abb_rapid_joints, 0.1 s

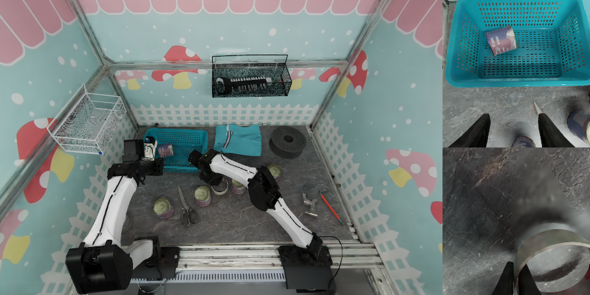R joints 53 146 130 -72 9 81, 329 73 28, 14 -8 -99, -50 -87 -1, 4. L joints 4 67 60 -45 6 8, 316 311 209, 61 -5 -79, -8 -100 0, 54. Camera -118 42 881, 62 -1 -79, -1 -100 1
T_ROB_R: MoveAbsJ [52.6,145.9,130.2,-72.3,9.1,81.0], vmax, fine, tool0;
T_ROB_R: g_MoveTo 3.8;
T_ROB_L: MoveAbsJ [4.2,66.9,59.8,-45.2,5.6,7.5], vmax, fine, tool0;
T_ROB_L: g_MoveTo 54.0;

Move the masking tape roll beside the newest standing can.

T_ROB_R: MoveAbsJ [48.9,141.5,127.5,-68.8,2.5,77.8], vmax, fine, tool0;
T_ROB_R: g_MoveTo 0.0;
T_ROB_L: MoveAbsJ [0.2,67.5,60.0,-49.3,2.2,1.6], vmax, fine, tool0;
T_ROB_L: g_MoveTo 42.1;
